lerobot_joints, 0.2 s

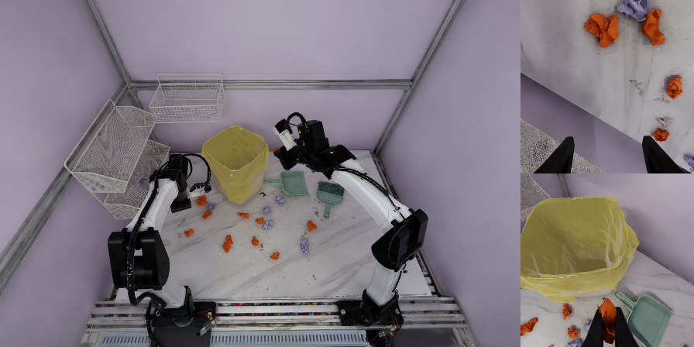R joints 30 106 108 -38 -10 -7, 445 -9 309, 61 55 -57, 67 -74 0, 8. L joints 2 92 76 -57 -15 73, 354 360 149, 29 27 -92, -87 -32 -37, 60. Camera -127 61 904, 63 -1 -78, -1 -100 0
{"right_j1.pos": 29.9, "right_j2.pos": 105.5, "right_j3.pos": 108.2, "right_j4.pos": -38.0, "right_j5.pos": -10.3, "right_j6.pos": -6.8, "right_grip.pos": 9, "left_j1.pos": 2.0, "left_j2.pos": 91.9, "left_j3.pos": 76.1, "left_j4.pos": -56.7, "left_j5.pos": -15.4, "left_j6.pos": 72.5, "left_grip.pos": 64}

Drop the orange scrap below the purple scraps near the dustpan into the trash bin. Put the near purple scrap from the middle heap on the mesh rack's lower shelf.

{"right_j1.pos": 33.1, "right_j2.pos": 108.2, "right_j3.pos": 114.4, "right_j4.pos": -29.7, "right_j5.pos": -6.7, "right_j6.pos": -3.7, "right_grip.pos": 5, "left_j1.pos": 5.1, "left_j2.pos": 89.8, "left_j3.pos": 70.7, "left_j4.pos": -51.1, "left_j5.pos": -1.6, "left_j6.pos": 66.6, "left_grip.pos": 65}
